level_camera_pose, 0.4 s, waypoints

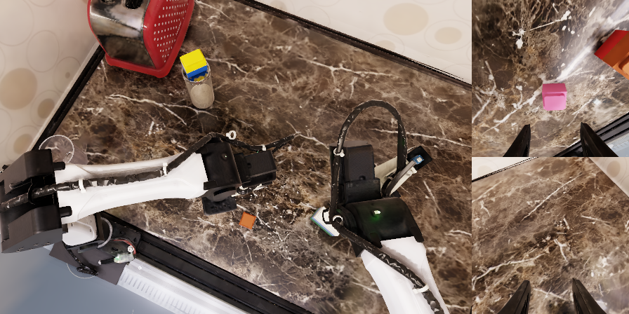R 279 609 114, 58 71 40, 58 -1 -82, 44. L -50 698 93, -9 100 -2, 20 0 -98, 50. Camera 771, -1 97 25, 100 1 0
R570652279558571540558499418044 L487674273491600498520500402050

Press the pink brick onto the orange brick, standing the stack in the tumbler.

R570654280557572540558499419045 L488674273491600498520500402050
